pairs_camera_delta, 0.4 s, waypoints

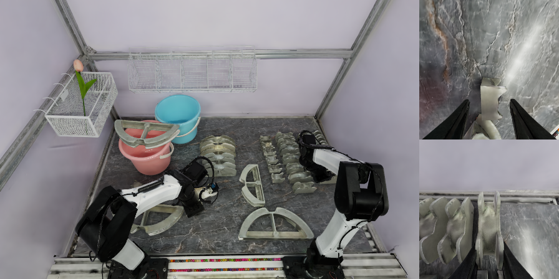R 500 154 907, 70 41 58, 5 78 -62, 32. L -59 269 853, 17 57 81, 42 70 -58, 62. Camera 864, 0 -64 -77

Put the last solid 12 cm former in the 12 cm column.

R: position x=-4 y=+7 z=+12 rotation rx=-0.3 ry=-1.7 rz=+0.3 grip=-32 | L: position x=+4 y=+4 z=+6 rotation rx=+0.9 ry=+0.7 rz=-0.6 grip=-21
